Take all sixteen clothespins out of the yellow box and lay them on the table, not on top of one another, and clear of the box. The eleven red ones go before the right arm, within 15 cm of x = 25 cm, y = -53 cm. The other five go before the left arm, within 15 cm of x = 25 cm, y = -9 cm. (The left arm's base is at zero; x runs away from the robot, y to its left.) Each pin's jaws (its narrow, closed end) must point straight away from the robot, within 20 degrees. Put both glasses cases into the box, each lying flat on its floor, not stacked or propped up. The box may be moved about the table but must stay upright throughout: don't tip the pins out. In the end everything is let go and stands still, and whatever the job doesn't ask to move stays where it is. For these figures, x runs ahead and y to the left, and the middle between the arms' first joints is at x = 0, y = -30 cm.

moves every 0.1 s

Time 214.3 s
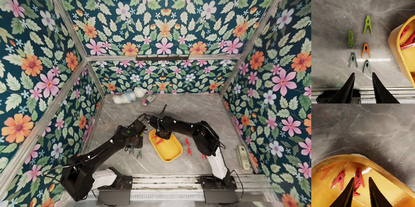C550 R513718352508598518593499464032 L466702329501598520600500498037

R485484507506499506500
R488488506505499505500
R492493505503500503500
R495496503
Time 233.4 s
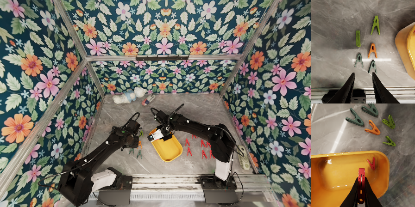C550 R504701341470595501456485588012 L460702329501598520600500498037

R523482502498521500500
R529489503497526500500
R532495505497529500500
R532501506497530501500
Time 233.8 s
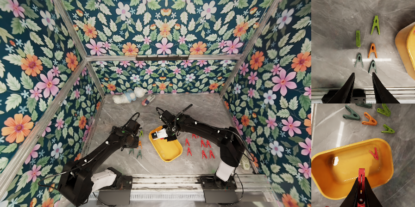C550 R511698340471596504472488595012 L460702329501598520600500498037

R530501508497531502500
R527499509498531503500
R525498511499531504500
R525498511500531504500
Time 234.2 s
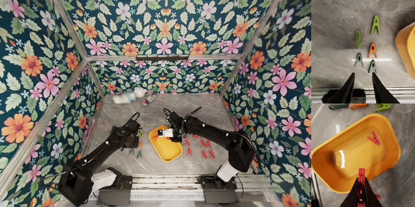C550 R522700339474596508500492600012 L460702329501598520600500498037

R526498510500531504500
R526498511500531504500
R526498511500531504500
R527499511500531505500
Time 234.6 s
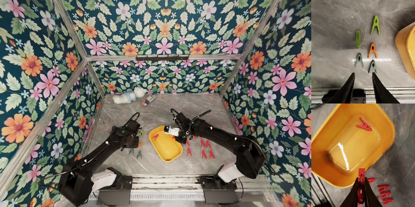C550 R532700339476596513528494596012 L460702329501598520600500498037

R527499510500531505500
R527499510500531505500
R526498511501530505500
R526500510501530505500
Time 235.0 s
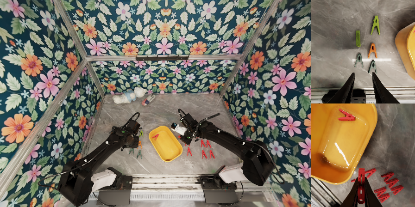C550 R543701340479596519558497582012 L460702329501598520600500498037

R527502510501530505500
R526506510501531505500
R525509511502531505500
R524511511502530505500
